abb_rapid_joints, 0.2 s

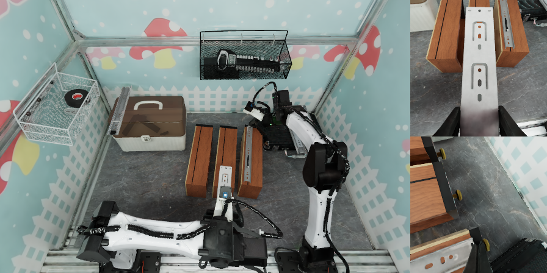R joints 7 126 111 -41 -29 -51, 540 -165 139, 43 53 -73, 87 -47 17, 0. L joints -95 93 85 -77 -48 -83, 104 -1 218, 73 -10 -67, -13 -99 1, 41. Camera -127 57 873, 63 -1 -78, 0 -100 1
T_ROB_R: MoveAbsJ [6.8,126.1,111.2,-41.5,-29.2,-50.8], vmax, fine, tool0;
T_ROB_R: g_MoveTo 0.0;
T_ROB_L: MoveAbsJ [-94.8,92.6,84.6,-76.9,-47.9,-83.4], vmax, fine, tool0;
T_ROB_L: g_MoveTo 40.6;

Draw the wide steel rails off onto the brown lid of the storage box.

T_ROB_R: MoveAbsJ [5.4,124.1,117.8,-50.2,-30.1,-51.5], vmax, fine, tool0;
T_ROB_L: MoveAbsJ [-82.7,78.8,77.8,-72.2,-45.6,-64.8], vmax, fine, tool0;
T_ROB_L: g_MoveTo 0.0;
